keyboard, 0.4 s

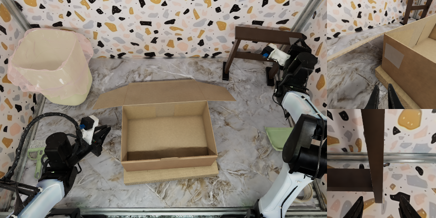R 509 599 604, 41 2 91, 1 -100 2, 49. L -214 718 314, 56 30 77, 81 -3 -58, 11. Camera 850, 0 87 48, 100 0 0

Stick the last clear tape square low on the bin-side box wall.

R> x49 L> a1 r29 s5 k2 x2
